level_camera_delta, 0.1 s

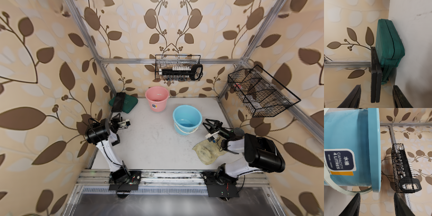R 315 619 370, -79 -5 61, 6 -100 -1, 47. L -375 727 498, 6 8 99, 4 100 -8, 46. Camera 798, 0 78 63, 100 0 0

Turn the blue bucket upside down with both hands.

R500500500500500500499 L533462479504515501499
